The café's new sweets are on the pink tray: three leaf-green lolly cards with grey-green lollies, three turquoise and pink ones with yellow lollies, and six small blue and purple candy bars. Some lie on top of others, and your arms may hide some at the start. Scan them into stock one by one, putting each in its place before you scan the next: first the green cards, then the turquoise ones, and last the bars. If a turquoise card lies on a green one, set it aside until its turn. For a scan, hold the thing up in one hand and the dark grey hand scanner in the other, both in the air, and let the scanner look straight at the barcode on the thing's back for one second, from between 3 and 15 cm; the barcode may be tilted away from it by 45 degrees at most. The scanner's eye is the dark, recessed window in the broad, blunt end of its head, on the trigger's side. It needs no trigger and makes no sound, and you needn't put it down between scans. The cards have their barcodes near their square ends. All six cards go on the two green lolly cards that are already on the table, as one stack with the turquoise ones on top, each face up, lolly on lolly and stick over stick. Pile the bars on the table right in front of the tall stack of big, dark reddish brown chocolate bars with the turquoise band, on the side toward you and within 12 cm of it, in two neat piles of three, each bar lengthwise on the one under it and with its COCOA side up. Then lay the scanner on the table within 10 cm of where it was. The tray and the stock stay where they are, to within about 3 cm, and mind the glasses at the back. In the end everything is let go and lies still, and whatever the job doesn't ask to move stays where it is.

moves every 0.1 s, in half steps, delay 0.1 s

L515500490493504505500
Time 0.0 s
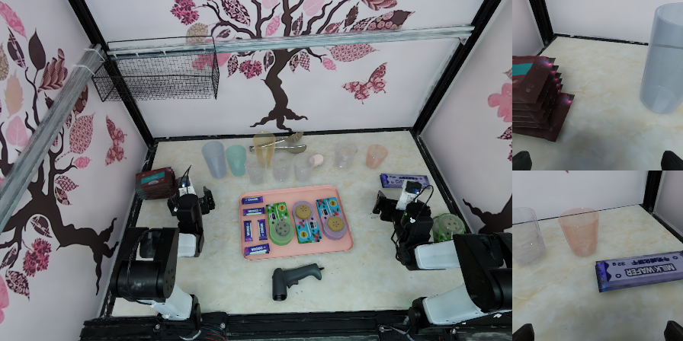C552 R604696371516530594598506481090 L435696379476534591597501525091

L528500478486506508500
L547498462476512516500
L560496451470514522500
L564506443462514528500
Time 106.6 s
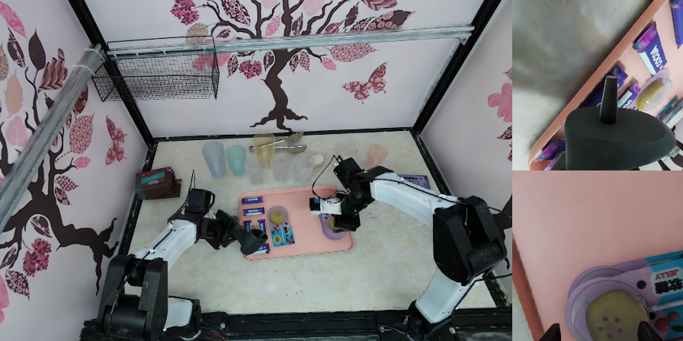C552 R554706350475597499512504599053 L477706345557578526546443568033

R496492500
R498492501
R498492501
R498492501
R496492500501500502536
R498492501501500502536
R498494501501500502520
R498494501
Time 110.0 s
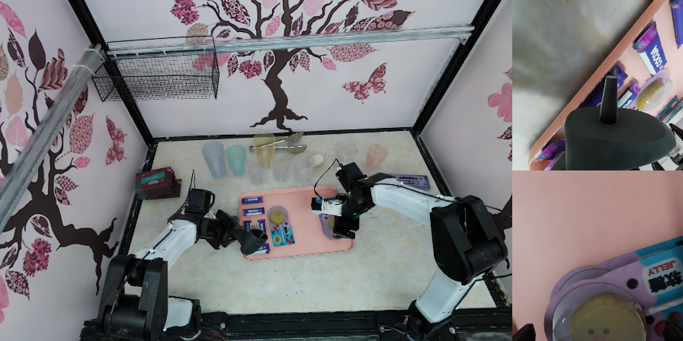C552 R556711353475597505522501597089 L477706345557578526546443568033

R499500498498500501464
R499500498498500501480
R499500498498500501492
R499500498498500501492
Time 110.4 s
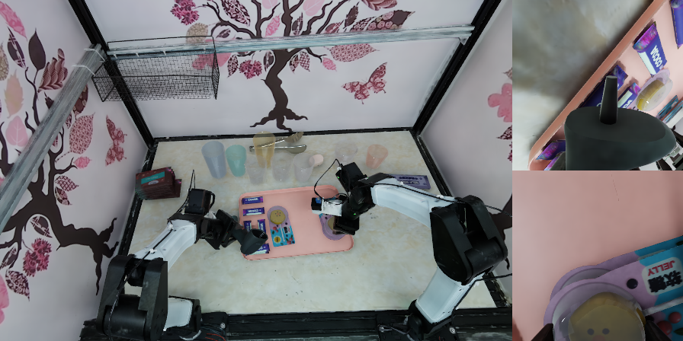C552 R556711353475597505522501597061 L477706345557578526546443568033

R499500498500500500492
R499484498
R499470498
R494450496499498503490
R490430495500494504490
R477424490502484512494
R468428478503472518500
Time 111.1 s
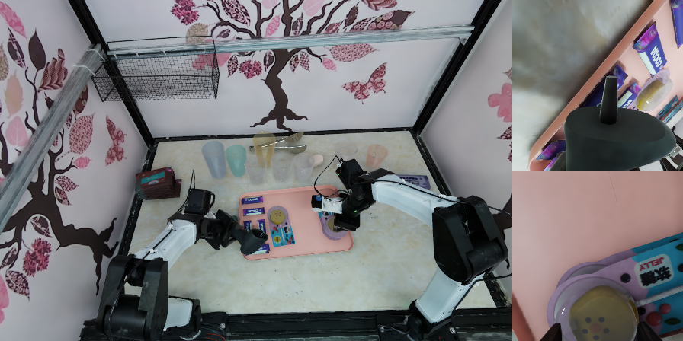C552 R555706353475597503522503598051 L477706345557578526546443568033

R455436468505462524500
R500500500500500500500
R500500500500500500500
R503502503
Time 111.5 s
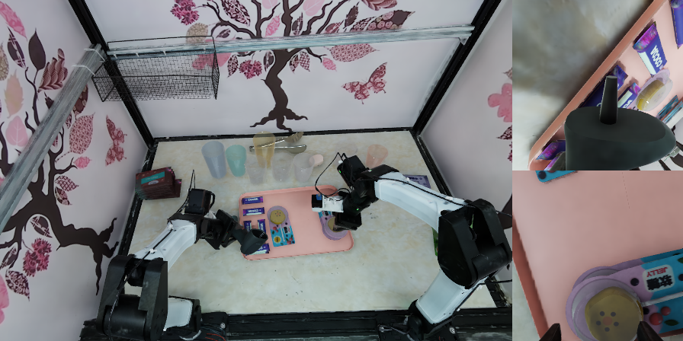C552 R554704351471596500516505599052 L477706345557578526546443568033

R497498499
R497496499
R497496499
R497496499
R497496499
R498496501
R498496501
R501496502502498499537
R501496502502500499537
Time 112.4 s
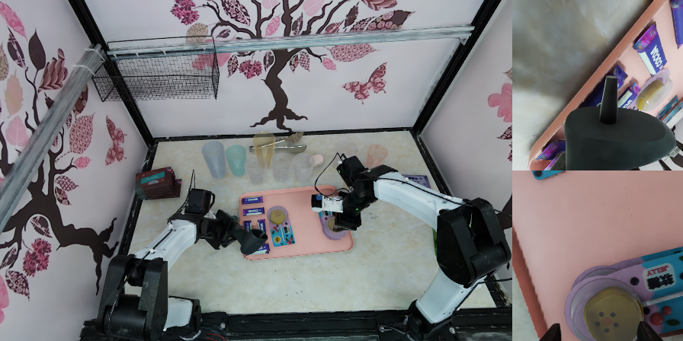C552 R554704351471596500516505599070 L477706345557578526546443568033

R501496502502500499519
R501496502
R501496502
R501496502
R501498502500508496500
R503502503501514491500
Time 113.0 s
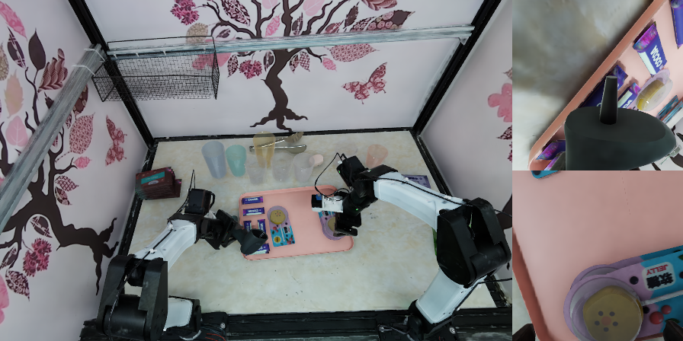C552 R554704351472596500516505599089 L477706345557578526546443568033

R508506505500524483500
R509510507500532478500
R509518507498532479500
R509524507499530481500
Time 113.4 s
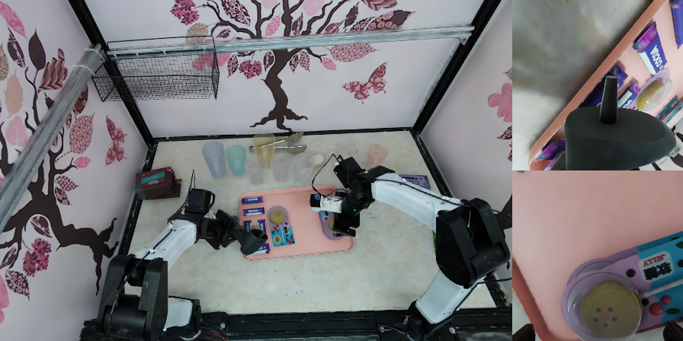C552 R555705351481598503527502596089 L477706345557578526546443568033

R510528509499524486500
R505526509498518490500
R502528506497512493500
R501530502498508494500
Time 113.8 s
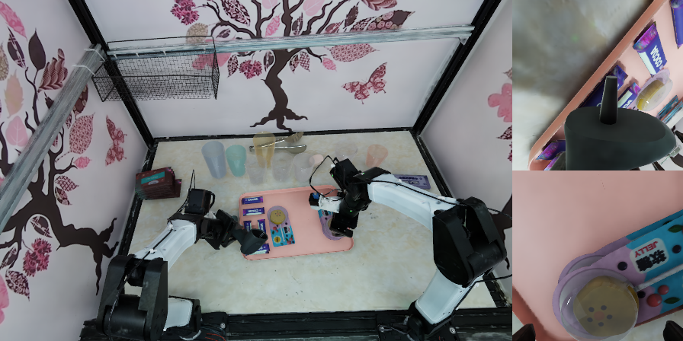C552 R556706352487599505536500593089 L477706345557578526546443568033

R500534500497504497500
R499536498
R500532500
R498526501
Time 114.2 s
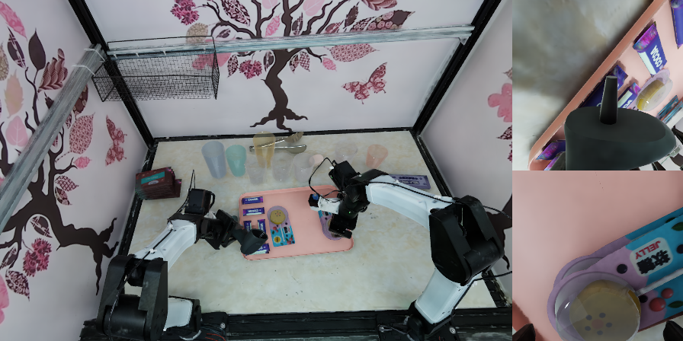C552 R556709352487599505537500593089 L477706345557578526546443568033

R498520501
R498518501
R499518498
R501518497
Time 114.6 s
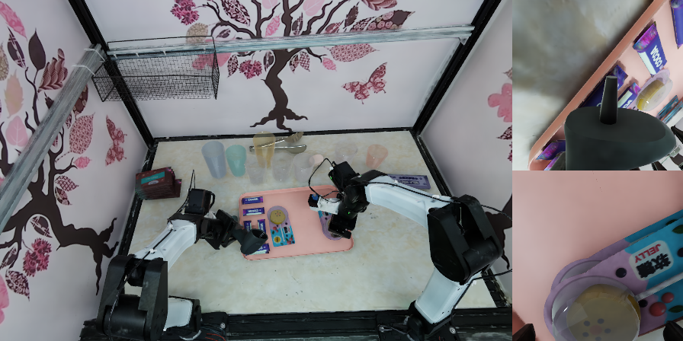C552 R556710352487599505537500593089 L477706345557578526546443568033

R501516497
R499510498
hold
hold
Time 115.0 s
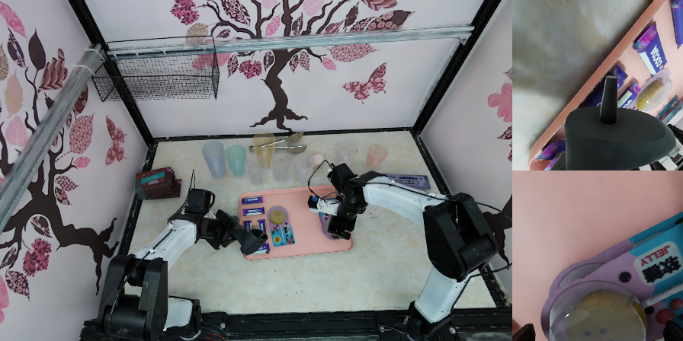C552 R556712352488599504538501593089 L477706345557578526546443568033

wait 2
R499502498
R499504496
R499504496499500498467
R499504498499500498467
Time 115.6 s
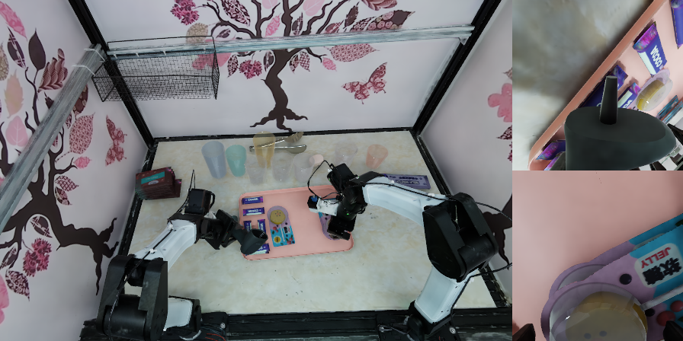C552 R556712352488599504538501593074 L477706345557578526546443568033

R500502500500502500483
R502500499500502500493
R502500499500500500494
R502500499500500500494
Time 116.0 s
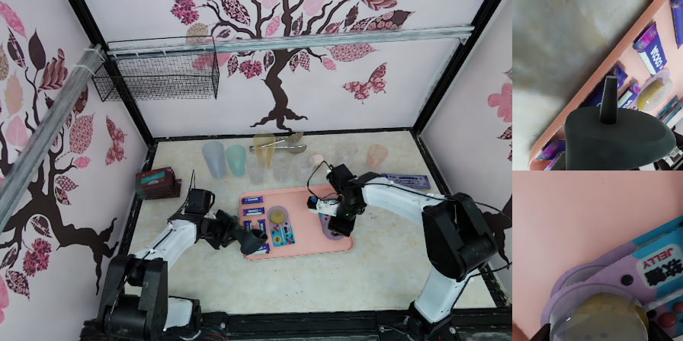C552 R556712352488599504538501592063 L477706345557578526546443568033

R502500499500500500504
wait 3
R502484499
R502468499
R497448497501496502500
R494428496499492503500
R481420495500482511500
R470420490498472518500
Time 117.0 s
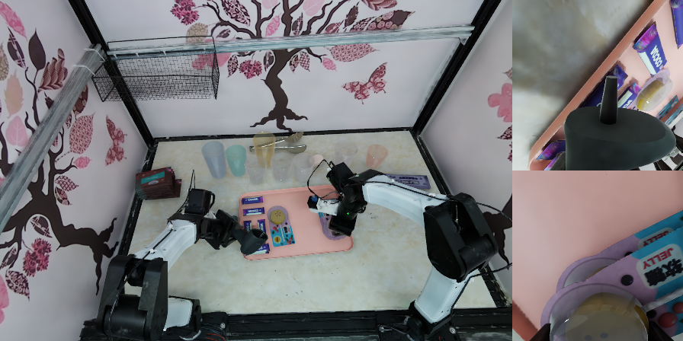C552 R556708352489599502537502593063 L477706345557578526546443568033

R461432477494462522500
R454440471491456525500
R446444467490452530500
R444446466492450533500
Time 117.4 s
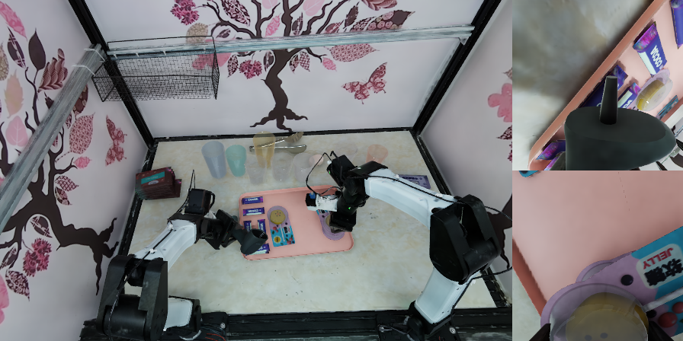C552 R551701349480598496520508598063 L477706345557578526546443568033

R443450464490448536500
R443452464490448536500
R441452465493448537500
R441456463493450537500
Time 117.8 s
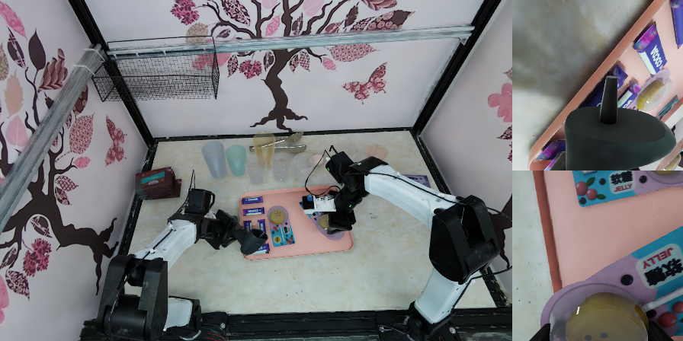C552 R545696346469594488497512599063 L477706345557578526546443568033

R442456462494450539500
R442454462494452541500
R443452464495452543500
R442452462496452545500
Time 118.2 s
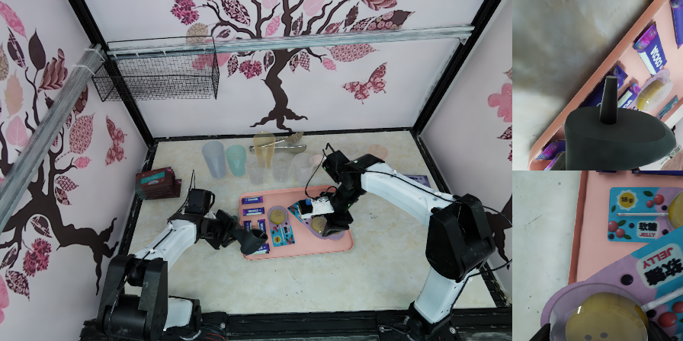C552 R538693342458588479474511596063 L477706345557578526546443568033

R442450462497454546500
R445452464498458544500
R456456470497468537500
R459458473498472533500
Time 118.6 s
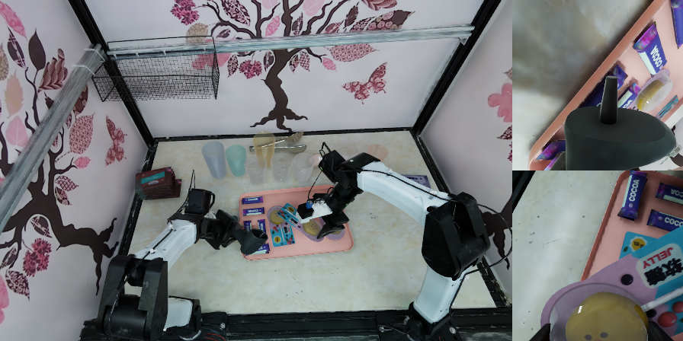C552 R532689338449581470454504589063 L477706345557578526546443568033

R465460475497476531500
R465462477496478529500
R468464478496480527500
R474466482496486523500
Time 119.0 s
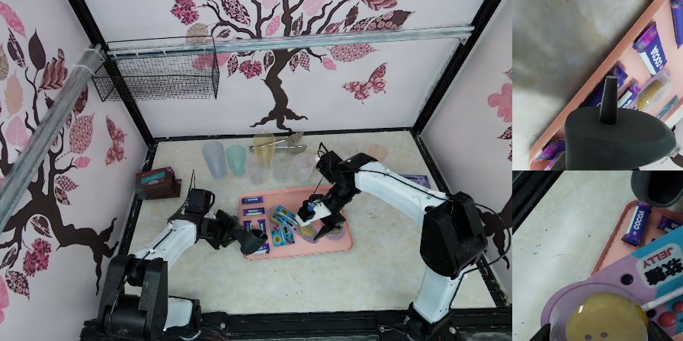C552 R528687336445576466446498584063 L477706345557578526546443568033

R475466484496486523500
R475466484496486523500
R472466483496484523500
R475468484495488521500
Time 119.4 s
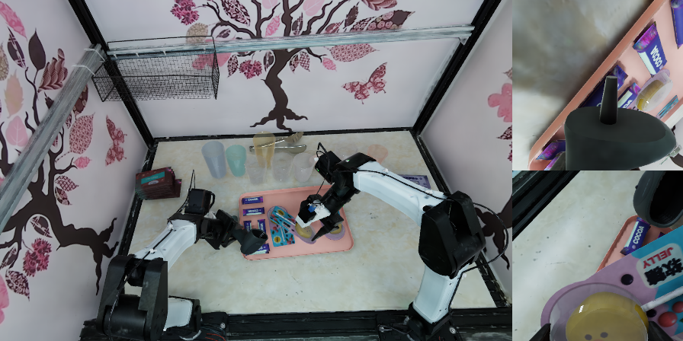C552 R526686336442573464441493581063 L477706345557578526546443568033

R479470485494490517500
R484472487494494513500
R487474488494496511500
R487474490494496511500
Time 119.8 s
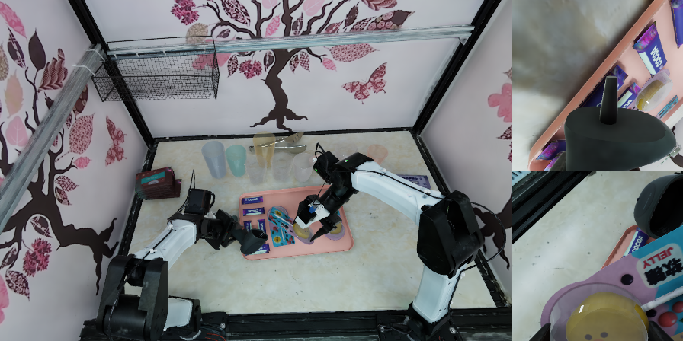C552 R525686335441571462439491579063 L477706345557578526546443568033

R487474490493498509500
R490478491495498508500
R495486491495498504500
R498494494
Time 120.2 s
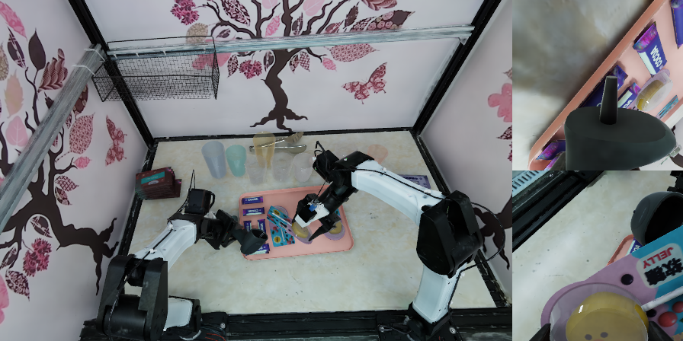C552 R524683334439568460439491578063 L477706345557578526546443568033

hold
hold
hold
hold
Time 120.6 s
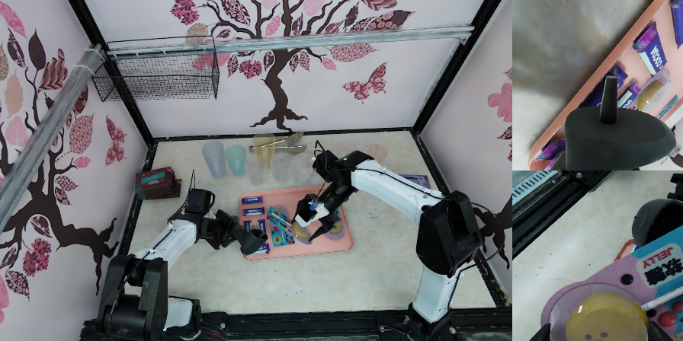C552 R524682333439567459438491578063 L477706345557578526546443568033

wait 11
R510500503496508495500
R517502504492514490500
R532502505485524482500
R543502505478532476500
R556504506476540471500
R563502503472544468500
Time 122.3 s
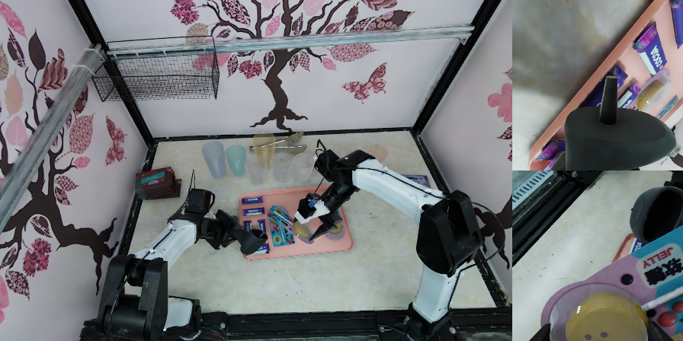C552 R527683335439568460447502585063 L477706345557578526546443568033

R564498499472544466500
R561494498472544466500
R563496497472544466500
R564498494471544464500
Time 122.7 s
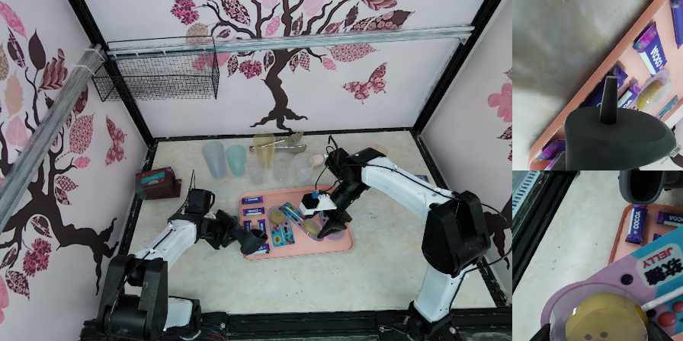C552 R534683337441572463467520592063 L477706345557578526546443568033

R564500494471544464500
R564500494471544464500
R564498494471544464500
R566498494471544464500
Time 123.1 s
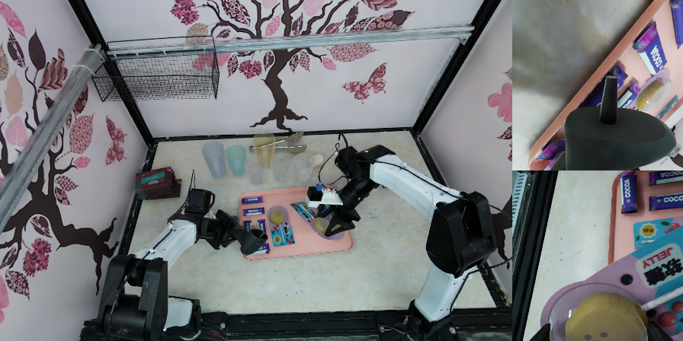C552 R541684338445575465490536593063 L477706345557578526546443568033

R566496494471544464500
R564494494471544464500
R564492494474544465500
R562492495475544465500
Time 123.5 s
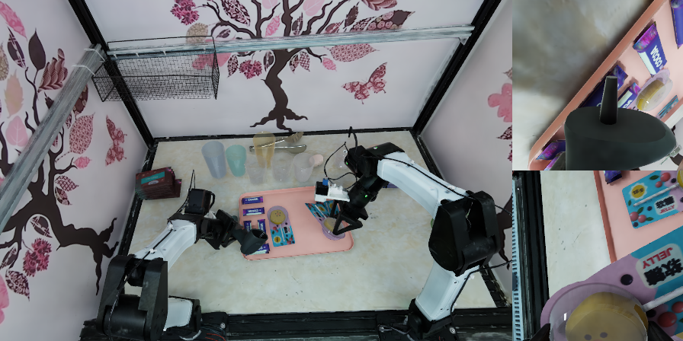C552 R549685339449578464516549585063 L477706345557578526546443568033

R561490498476546466500
R562490499479546468500
R562488499481548469500
R562488499483548468500
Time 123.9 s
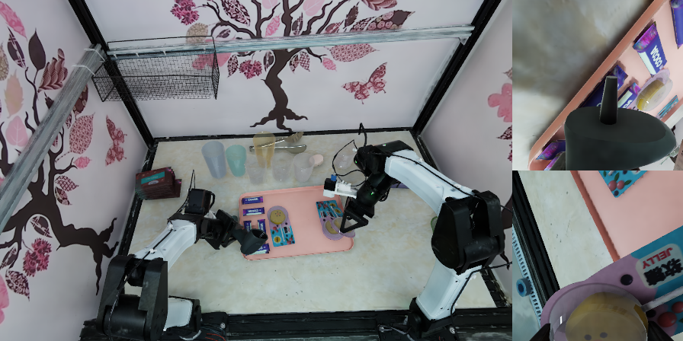C552 R557686340453581465541555573063 L477706345557578526546443568033

R561486498483548468500
R562490495483548468500
R562492495481550469500
R562492495481550469500
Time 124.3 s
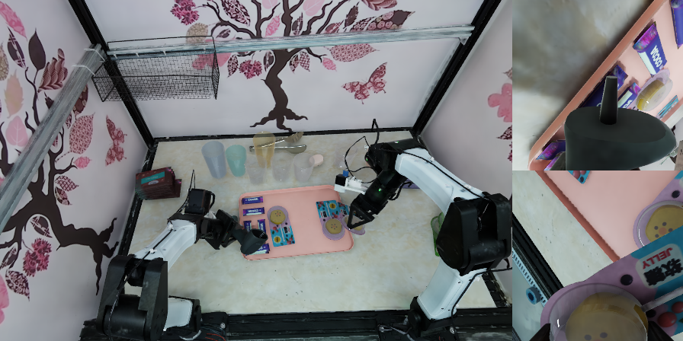C552 R564685341456584469563554556063 L477706345557578526546443568033

R562492493481550469500
R562492493481548467500
R562492493481548467500
R562490495483548468500
